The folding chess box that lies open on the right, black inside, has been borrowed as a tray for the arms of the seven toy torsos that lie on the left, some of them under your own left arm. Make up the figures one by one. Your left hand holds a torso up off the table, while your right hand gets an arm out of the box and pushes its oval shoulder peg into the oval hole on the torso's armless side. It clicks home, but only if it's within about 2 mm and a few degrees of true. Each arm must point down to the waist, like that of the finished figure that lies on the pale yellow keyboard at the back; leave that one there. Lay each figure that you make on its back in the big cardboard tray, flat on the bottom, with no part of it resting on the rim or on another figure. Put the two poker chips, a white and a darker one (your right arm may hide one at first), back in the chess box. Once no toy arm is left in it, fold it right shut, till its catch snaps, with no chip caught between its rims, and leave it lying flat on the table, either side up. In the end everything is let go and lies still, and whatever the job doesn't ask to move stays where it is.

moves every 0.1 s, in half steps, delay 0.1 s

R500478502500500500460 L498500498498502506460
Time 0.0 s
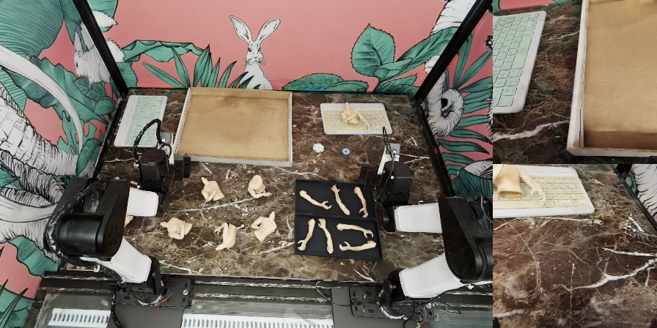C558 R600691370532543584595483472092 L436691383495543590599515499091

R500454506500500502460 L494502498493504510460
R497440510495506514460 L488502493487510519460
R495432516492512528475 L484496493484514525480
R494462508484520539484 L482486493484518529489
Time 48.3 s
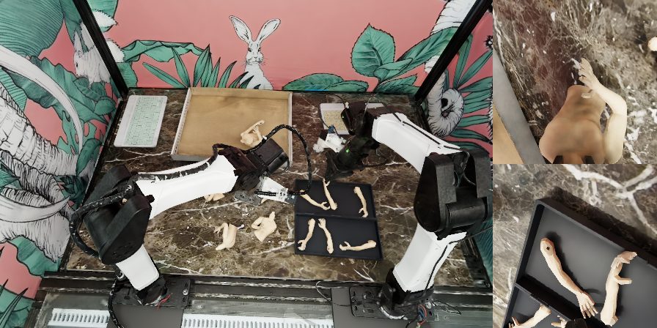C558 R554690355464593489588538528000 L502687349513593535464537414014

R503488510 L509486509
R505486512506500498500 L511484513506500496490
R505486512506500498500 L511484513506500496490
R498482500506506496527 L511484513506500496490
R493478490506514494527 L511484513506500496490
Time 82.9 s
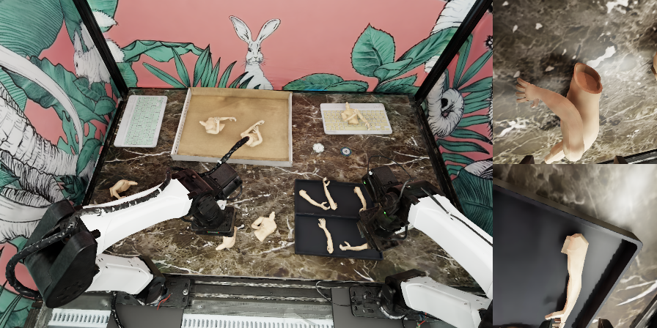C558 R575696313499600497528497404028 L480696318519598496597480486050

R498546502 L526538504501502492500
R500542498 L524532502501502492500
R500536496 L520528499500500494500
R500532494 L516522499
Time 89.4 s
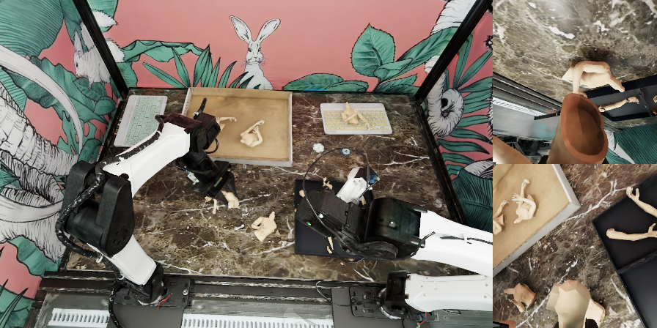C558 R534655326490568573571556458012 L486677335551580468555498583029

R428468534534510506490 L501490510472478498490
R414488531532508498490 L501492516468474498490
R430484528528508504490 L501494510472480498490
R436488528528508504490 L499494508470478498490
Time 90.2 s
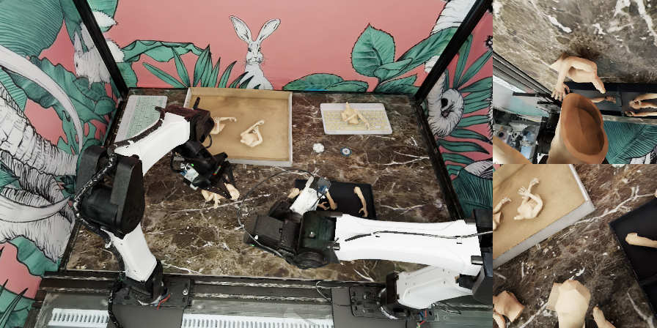C558 R519668330503559581582544465012 L486677340558573463538515591029

R445506521526504502490 L499492508468478498490
R437526520526504494490 L499492516466474498490
R445518517524502498490 L499494510470478498490
R445518519524502500490 L506496504470480496490
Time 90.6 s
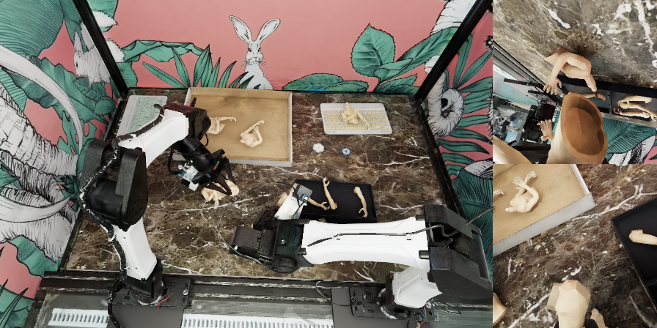C558 R515677330510554583587536467012 L485677343561569462530524592029

R443518518526502504490 L512500501470480496490
R437534518528500500490 L518504503468478496490
R445524517524500502490 L514504503472480496490
R445522521522500507490 L510500503480486497490
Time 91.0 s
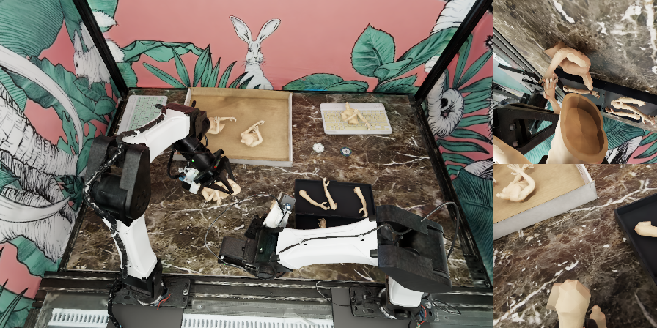C558 R511687331514550586591528469012 L487678344564565460523534591029

R440518524521500513490 L506498502486490497490
R438524526519500513490 L504496500488492497490
R444524525517500511490 L504498500490494495490
R455528515509500511490 L504498500490494495490
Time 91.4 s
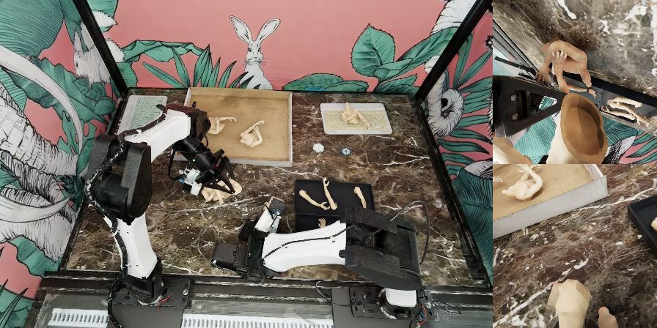C558 R507691333515542590591529471012 L487678344566564460520537591029

R457522511501498510490 L506500498492496498490
R459508513499498508490 L508504495494496498490
R453482517503500512490 L510504493
R451474521505500514490 L511506491
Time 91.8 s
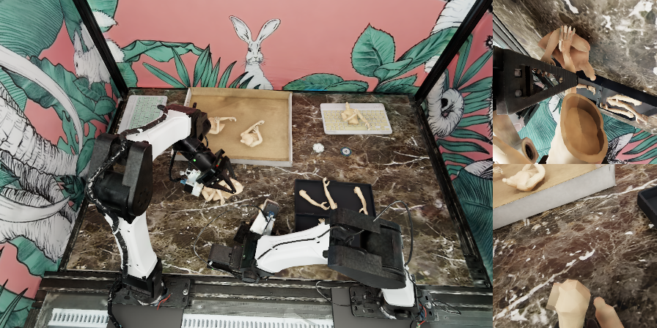C558 R504695334514543589592528472012 L488678345568562460518540590029

R457476521507500510490 L509508491
R469484516506500506490 L507506488
R469484516506502506490 L507506488
R467482518505502508490 L507506486
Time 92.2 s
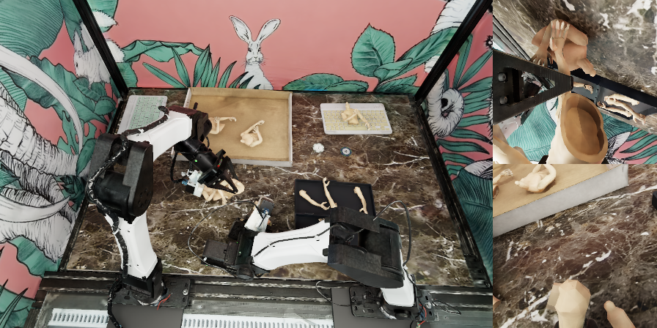C558 R500694335513543589591530472012 L489679345568561460517540590029

R465480520505502508490 L509506485
R471482516505502508490 L507504486
R475486514506500506490 L505502488
R479488511506500506490 L503500490
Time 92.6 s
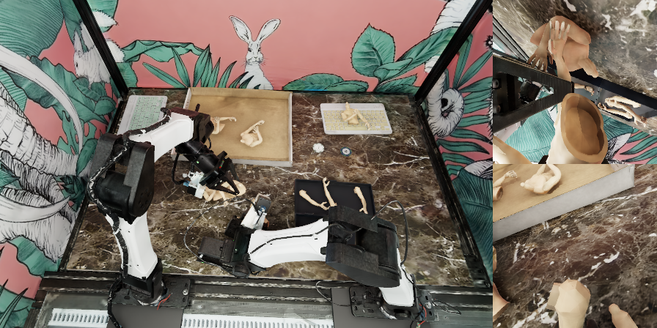C558 R498692336513543589591531472012 L490680344568561460517540590029

R479490511506500506490 L501500490
R479490511505500508490 L501500490
R479490511505502508490 L501500488
R479490511505502508490 L501498490
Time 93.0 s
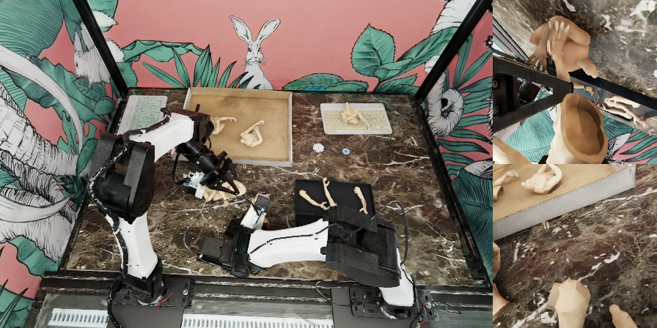C558 R498692336513543589591530472012 L490680344568561460517541590029

R483490509506502506490 L502496494
R492492505506500504490 L500494498
R498494504 L500494500
R500496502 L500494500
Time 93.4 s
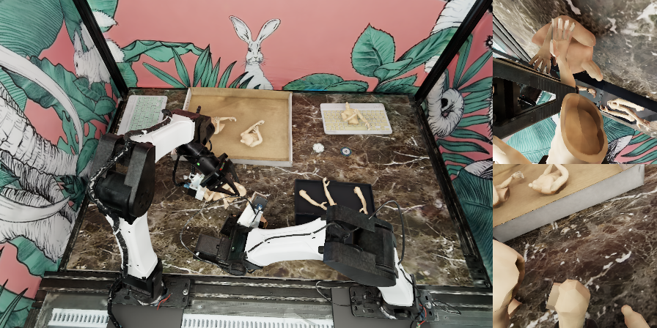C558 R495692337512543590590534472012 L490681343568561459517541589029

R504496500 L500494500
R506498500
R506500500
R506502498
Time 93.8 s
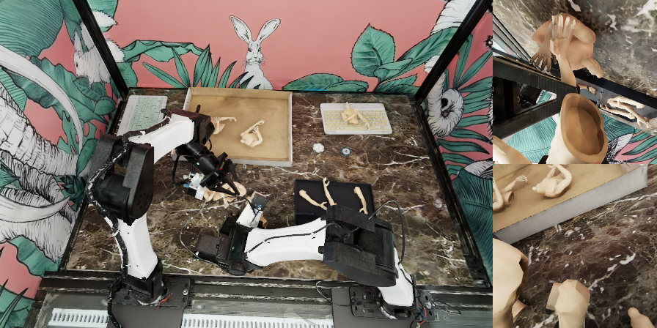C558 R495691338511541590590535473012 L490680343568561460517540590029

R506502498
R504502498
hold
hold
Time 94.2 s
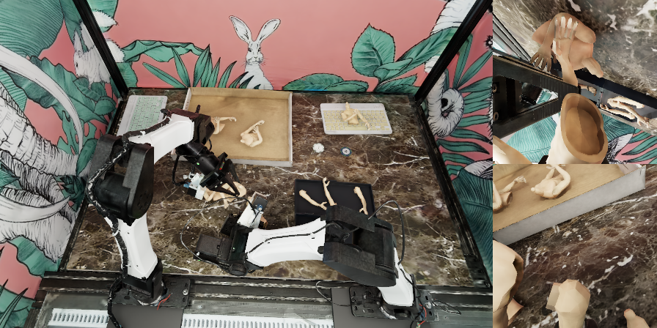C558 R496691338512541591590534473012 L490680343568561460517540590029

hold
R498496504500494502490
R494494508500488506490
R487488509500490506490
R475474510497494512490
R463466510497496514490
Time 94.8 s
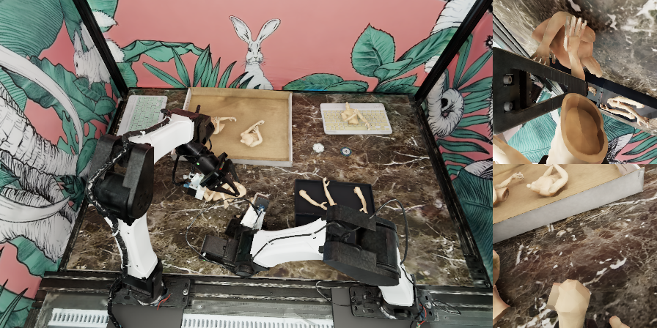C558 R498693338511540591592530476012 L490680343568561460517540590029

R461464510497496514490
R467470508497496514490
R476478504497498512490
R480484503495498512490
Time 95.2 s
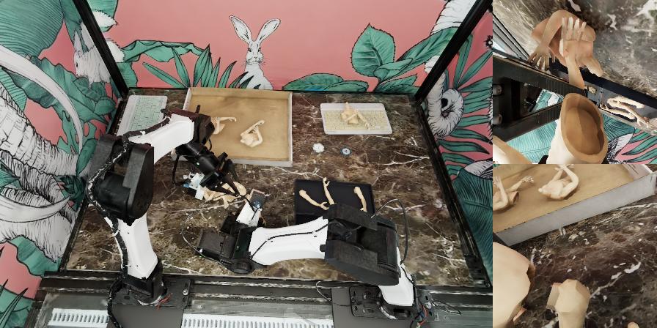C558 R495691339509539591592532477012 L490680343568561460517540590029

R480482501495498512490
R482484501495498512490
R482484501495498512490
R484486501497498510490
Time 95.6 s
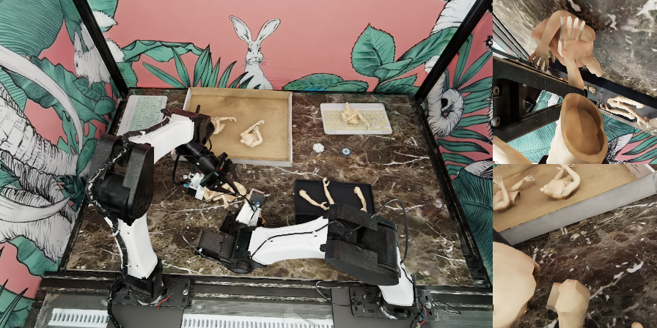C558 R494691339509540591592532477012 L490680343568561460517540590029

R488486501498498508490
R488488501498498508490
R490490501500500506490
R494494502
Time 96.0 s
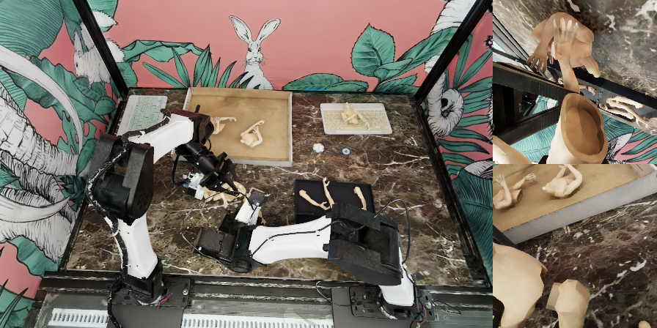C558 R493689339507542591591534477012 L490680343568561460517540590029

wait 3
R494494498502500504490 L502502492498502500490
R490488495504498506490 L505504488496504498490
R478468503507500514490 L509508487496504498490
R465448512513500521490 L513510485494504498490
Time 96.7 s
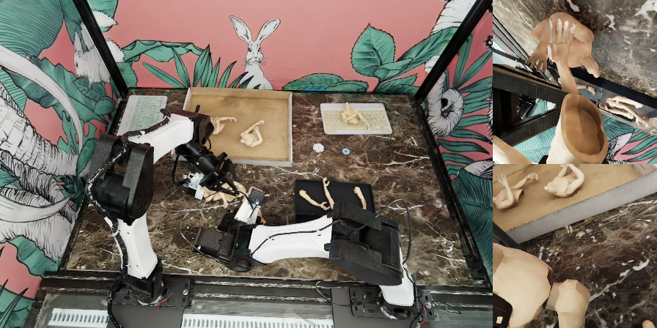C558 R493689339507542590591534477012 L490680343568561460517540590029

R457428519518502531490 L517514483494504498490
R444408525522504537490 L523518481494506498490
R445410517522502537490 L524518475494510498490
R447414507522498533490 L522520469494512500490
R450418497522498537490 L516520461492516498490
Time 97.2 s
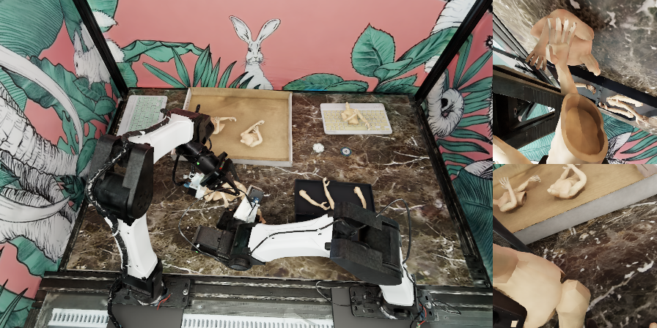C558 R492688340507542590590536477012 L490680343569561460517541590029

R449414489523498544490 L515518451488516495490
R451416489523498542490 L513520451484514497490
R451418489526498540490 L513522451478510499490
R456420501524500534490 L516524463484508499490
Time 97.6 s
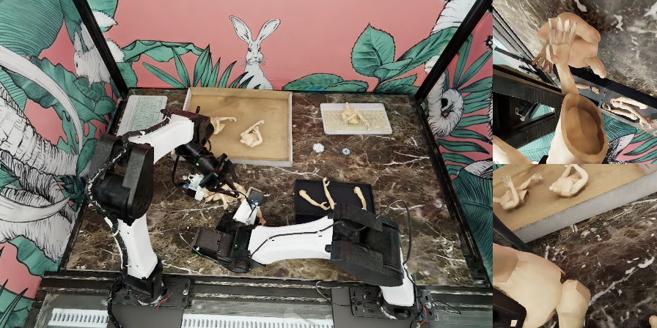C558 R491688339505542591590537478012 L490680342568560458518542589029

R459424511522500527490 L520526473490508501490
R469440512519502523490 L517522479492506499490
R475452510515502517490 L515518485494506500490
R481462511511502515490 L513516489496504500490
R485470511509502511490 L511514491
R489476509507500508490 L510512493498502498490
R490480507506500506490 L510510495
R494486506504500504490 L510510497
R496490506504500502490 L508508499500502498490
R500494506502500500490 L508506501
R504500506500500498490 L506506502502500498490
R504500504 L506506502
R502500504 L506506500
L506504500
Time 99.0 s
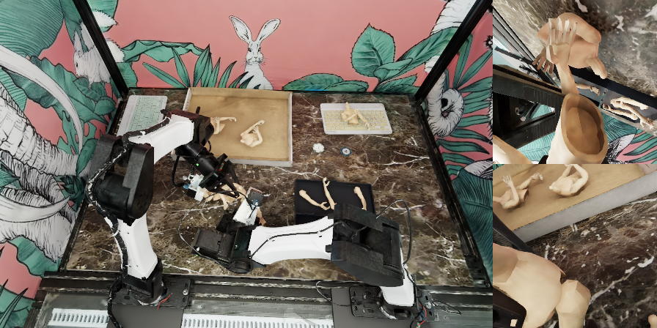C558 R492688339505542591590536478012 L490680342568560458518542589029

L506506500
L506504498
L504504498
L504504498
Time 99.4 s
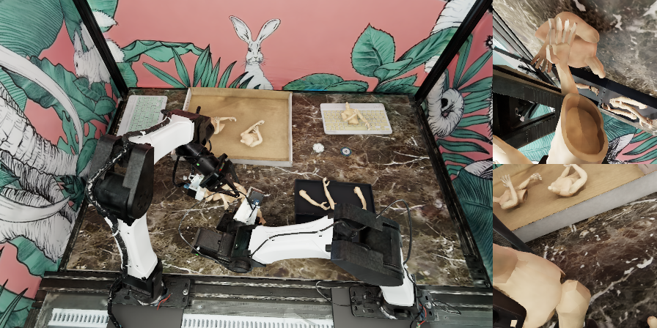C558 R492688339506542590590536477012 L490680342568560459518541589029

L502504498
L502504496
L502504496
L502504496
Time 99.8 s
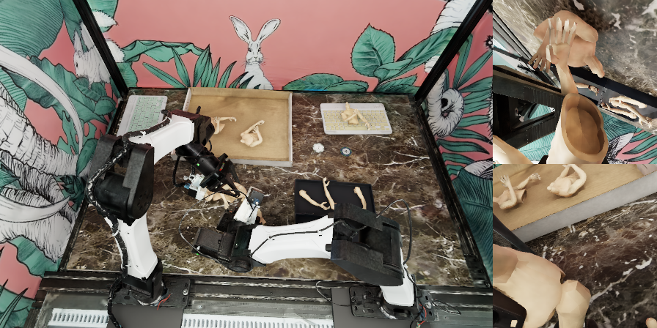C558 R492688339506542590591535477012 L491680342569560459518541590029

R496498500 L500502498
R496496500
R498496502
R498496502
R498496502
R496496500
R498498500500500500517
R500500500500500500517 L502500498498500498490
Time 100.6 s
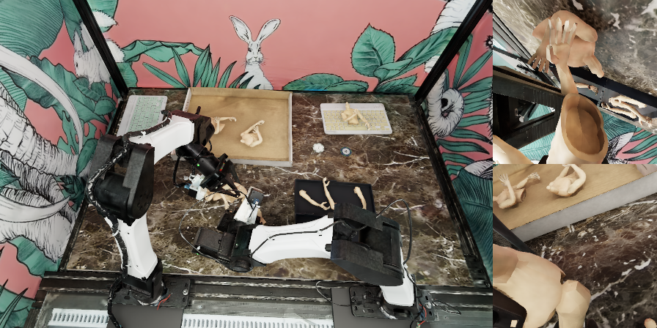C558 R492689339506542590591535477013 L491680342569560459518541590029

R502498498500500500514 L500502500
R498496496 L500500500
R497490488
R497486480502504506500
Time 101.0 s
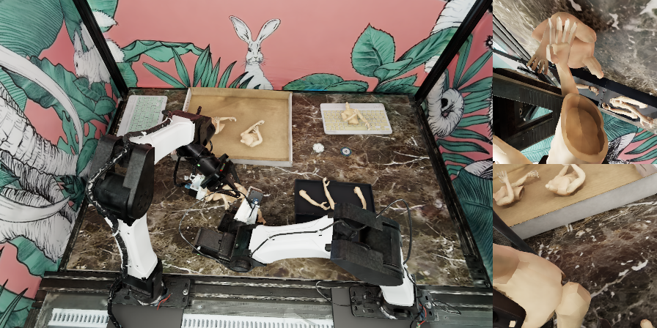C558 R493689339507543590592532478026 L491680342569560459519540590029

R496480466502504506500 L500500502
R495474456502502506500 L500502506
R498466442 L499510522
R516470435500506496500 L497520540
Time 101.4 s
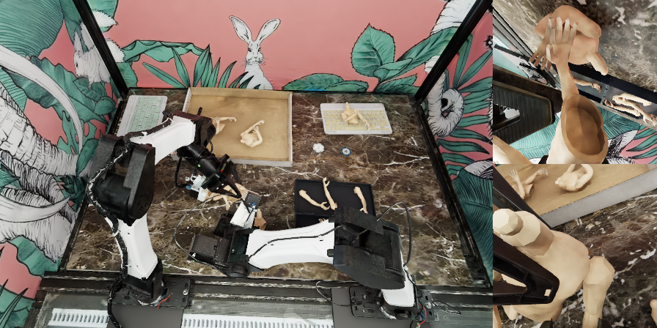C558 R489686335503543590591537479027 L492680342570558458520541589029

R534474466497508488493 L495496546510502501490
R554482501493512482493 L493466546522508495490
R576494533488514471500 L489456541535514492490
R589500548482514465500 L486462539541520491490
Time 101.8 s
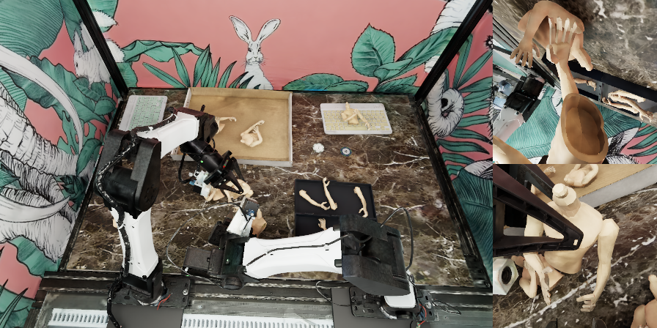C558 R488682330502544590590538479021 L493680346570557458524537590029

R591506546476510462500 L482478537543524491490
R592508540472506462500 L480484539547526491490
R592512532470504462500 L477492543551526493490
R597520526466504460500 L473500544550528495490
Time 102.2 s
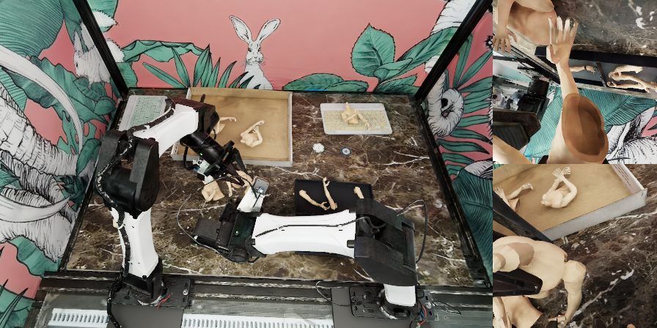C558 R497678340511549586591531471021 L494675350571558461537516592029

R601526522465502458500 L471504546552528495490
R603530518463502458500 L473504550552528495490
R584530503468500464500 L473508540540520501490
R580528497470500466500 L473508540538518502490
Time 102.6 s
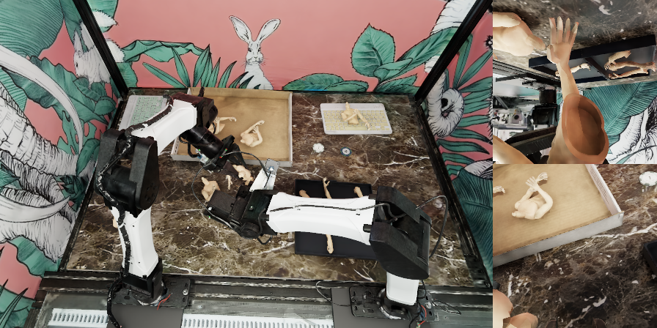C558 R506677348518556581592519466021 L494674353571561464549493587029

R577530493470500468500 L473506540536516504490
R577530493470500470500 L473506544538516502490
R569528490474502474500 L473506540530512504490
R565528486475502476500 L474508536528510506490
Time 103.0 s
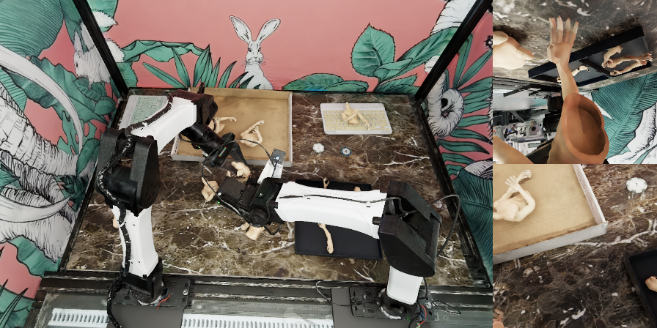C558 R512677351521561577593511466021 L494673356571562466556480580029

R559528482475502476500 L476508537526508508490
R559530482475502476500 L476506535526508508490
R561528484477502477500 L476506537524506507490
R559526482477502479500 L476506537524506507490
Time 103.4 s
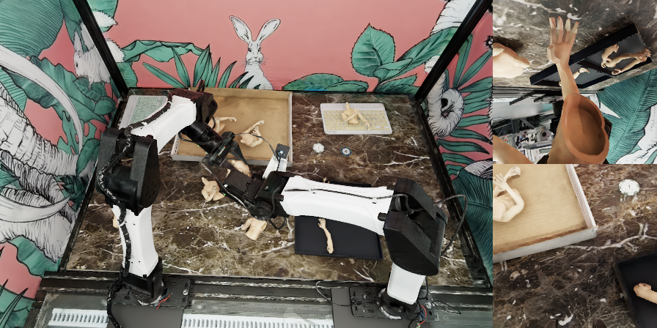C558 R516677353522563574594506466021 L494673357570563467560473575029

R557526480477502479500 L476506537524506507490
R557526480477504481500 L476506537524506507490
R552528477479504481500 L476506535520504507490
R548528475481504481500 L476508535515500509490
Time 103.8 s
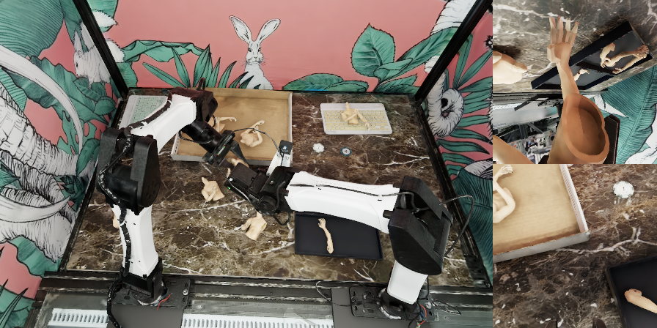C558 R518677354523565572594503466021 L494673358570564468562467571029

R542528473483504483500 L476508533513498509490
R542528473483504483500 L474508530511498511490
R542528473483504483500 L476508531511498511490
R542528473483504483500 L476506531511496511490
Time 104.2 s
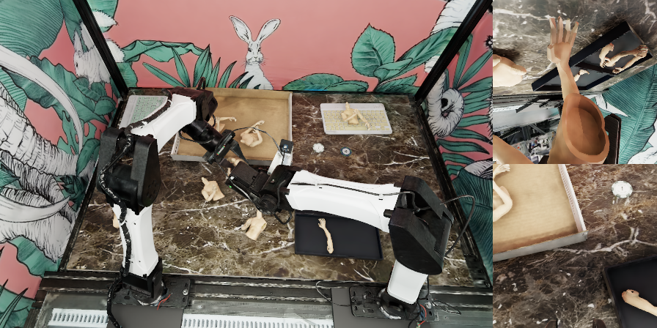C558 R519677354524566571594502467021 L493673359570565469563466570029

R538522476487504485500 L479506523509496509490
R529514482491504489500 L485506513506498506490
R521508487493504492500 L494504508506500504490
R513502491496504496500 L500500506
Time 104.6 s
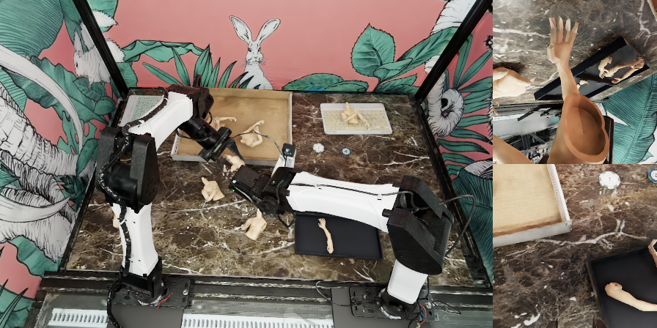C558 R523680351528568567594495466021 L490674361567568472563467570029

R506500496 L502498504
L504496502
L504498500
R496498502 L502498500
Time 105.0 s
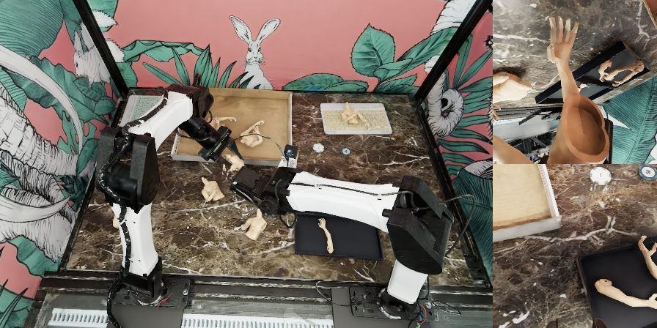C558 R524681350530569566593492465021 L490674362567569473564466569029

R496498504
R496498504
R496498504 L502496498
R496498502 L502496498
R496498502
R496498502
R496498502
R519500509492498498500 L499496508512510495490
R543500517484498493500 L499494518524518494490
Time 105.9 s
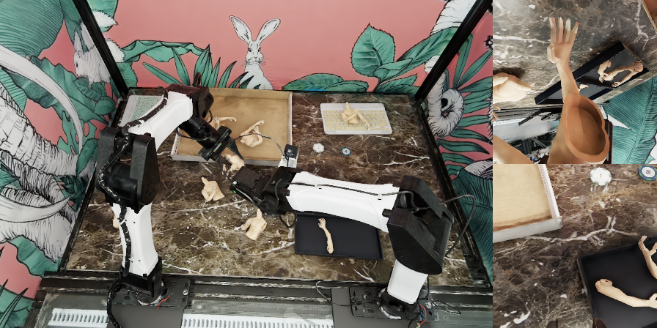C558 R524680351530569566593493465021 L490674362567569473564465569029

R563502520477498491500 L498492526537528490490
R571502516473496490500 L496494530543532491490
R570510504467490488500 L492500532545534493490
R570516496463488488500 L488506533544534495490
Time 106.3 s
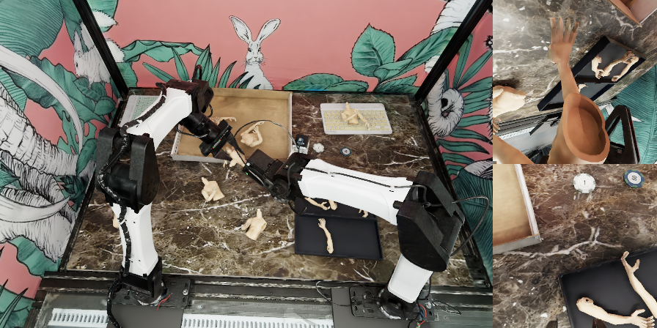C558 R533679356533573560592489463021 L491671365568570477569451554029

R573524491461486488500 L488510537544534497490
R573524487461486490500 L490510539546534497490
R571524482460486492500 L490512539546536499490
R567522482462484494500 L490510539548536499490
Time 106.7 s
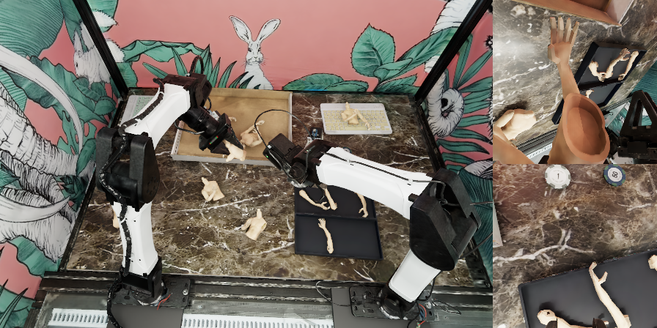C558 R544680358535580549592480466021 L490670370567572482574439530029

R565524480462484496500 L489510541548536501490
R564526476460482497500 L487510543548536501490
R562528474462482500500 L489510545548538501490
R560528472462482502500 L487512547548538501490
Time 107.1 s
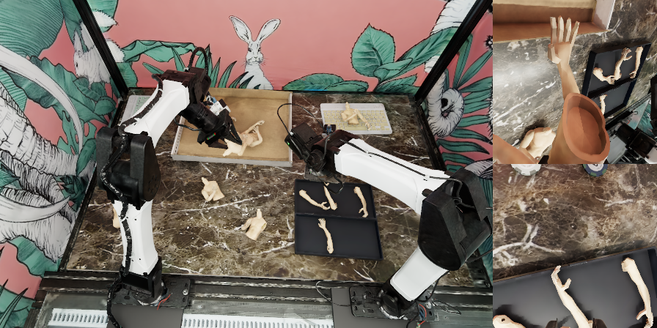C558 R555682358535586538593474473021 L489669374565575486576435504029

R556528467462482504500 L487512549550538503490
R554528467462480506500 L489514549550536505490
R552528463463480508500 L489512551550536505490
R551528461463480510500 L489514553550536505490
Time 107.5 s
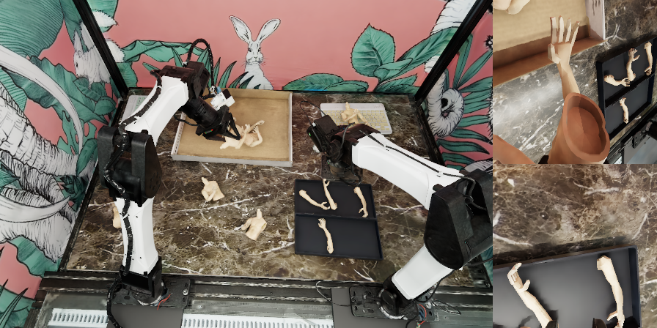C558 R566684357532591526594472480021 L488668379563577492574437477029

R547528459465480514500 L488514557550538507490
R543528459467480516500 L488516559552538507490
R539528454467478518500 L488516563552538509490
R537526454469478520500 L488518563551536511490
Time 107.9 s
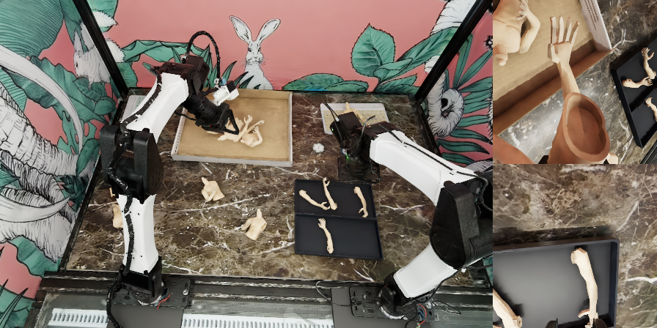C558 R575687354527595514596475488021 L487669385561579498568446451029

R533524454471478522500 L488518567551536511490
R531522454472478524500 L488520567551536513490
R514518461479482521500 L486520571551536513490
R498514468485484515500 L485520573551536515490
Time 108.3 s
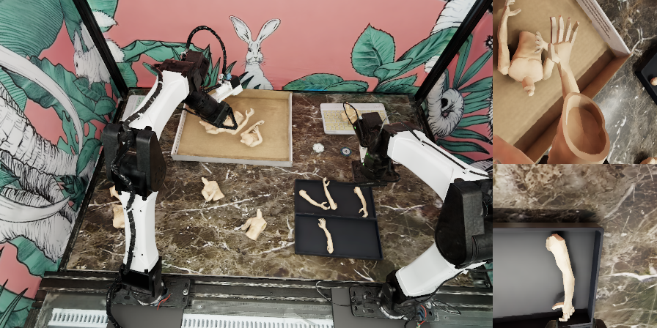C558 R583689351518598505598482495021 L486670392558581505560462430029

R488510475489488511500 L485522577551536517490
R485510477492490507500 L487522577553534517490
R489510477492492505500 L487526579553534519490
R489508479492494505500 L487526581553534521490
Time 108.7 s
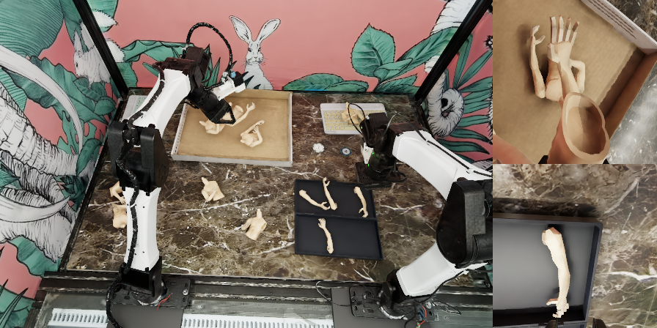C558 R584689349515599503599485499021 L484672401555583513548482414029

R491506481494496506500 L484528589553532523490
R493504490 L484528591553532523490
R497502492 L482530593553530525490
R498502498 L482532597553530525490
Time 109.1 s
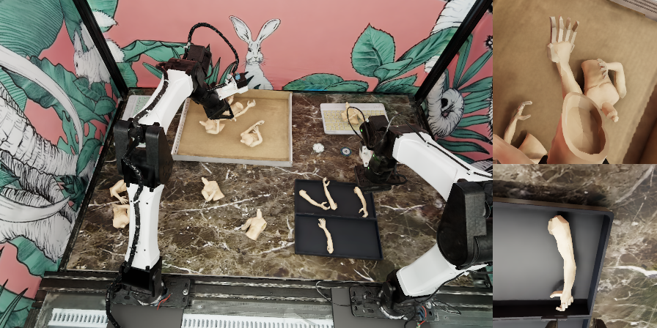C558 R583690347513599500599487501021 L483675410550584523534506406029

L482534599552528527490
L482536603552526529490
L481540605552524531490
L481540609552524533490
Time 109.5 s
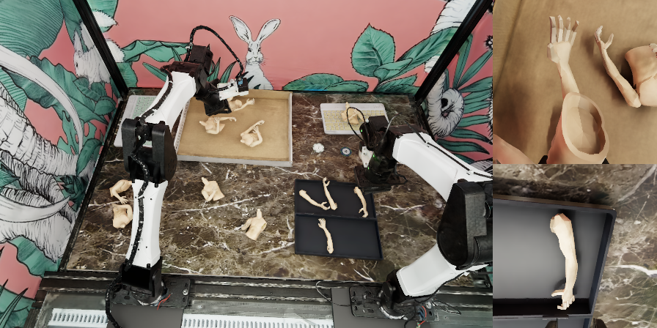C558 R583690347513599500599487502021 L481680421544583533518528406029

L481544611552522535490
L479546611552520537490
L477546607552518537490
L478542603550516537490
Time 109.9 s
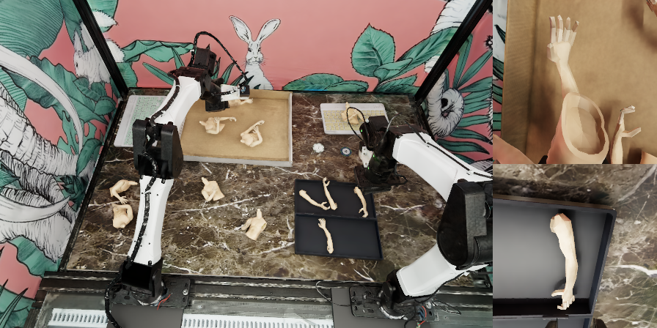C558 R583690347513599500599487502021 L479688434536582545500548412029

L481526583542512529490
L481518577540508527490
L484512569537508524490
L484514569535506522490
